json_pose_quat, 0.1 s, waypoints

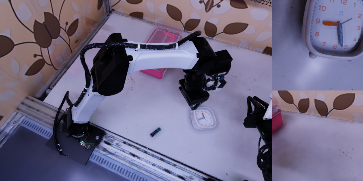R 296 -246 177, 90 39 -20, 39 -92 -5, 12. L 243 -65 112, -9 -20 -98, -76 -62 20, 39. Camera -111 2 701, 47 21 -86, 40 -91 -1
{"right": {"position": [0.296, -0.246, 0.177], "rotation": [0.144, -0.763, -0.137, -0.616], "gripper": 0.012}, "left": {"position": [0.243, -0.065, 0.112], "rotation": [0.110, 0.900, -0.423, 0.000], "gripper": 0.039}}

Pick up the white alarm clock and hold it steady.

{"right": {"position": [0.296, -0.244, 0.179], "rotation": [0.142, -0.761, -0.137, -0.618], "gripper": 0.011}, "left": {"position": [0.236, -0.087, 0.125], "rotation": [0.079, 0.882, -0.464, 0.029], "gripper": 0.087}}
